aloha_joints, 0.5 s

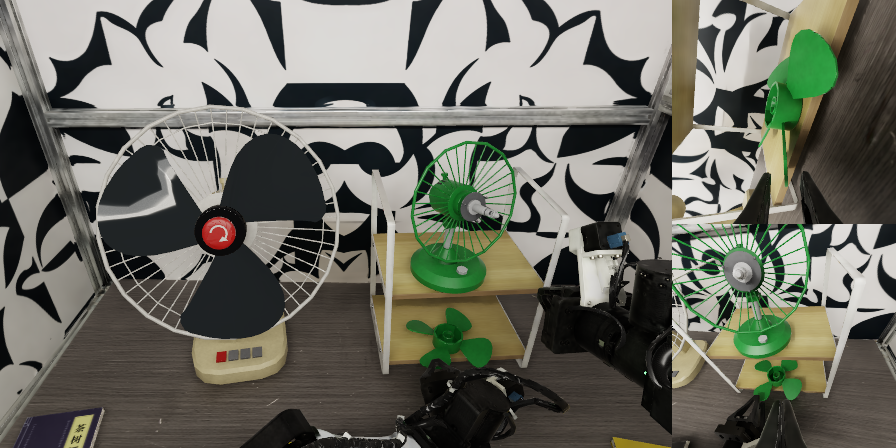R joints 2 65 50 -3 -8 2, 391 -273 290, 93 16 -32, 15 -99 -8, 0. L joints -55 156 116 21 -51 55, 466 -175 57, 97 -8 -23, -24 -28 -93, 22. Camera -52 6 671, 85 0 -52, 0 -100 0
[-0.964, 2.728, 2.021, 0.359, -0.883, 0.963, 0.24, 0.027, 1.140, 0.879, -0.061, -0.148, 0.040, 0.00]

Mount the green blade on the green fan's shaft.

[-0.943, 2.781, 2.113, 0.321, -0.865, 0.975, 0.23, 0.027, 1.140, 0.880, -0.061, -0.148, 0.040, 0.00]
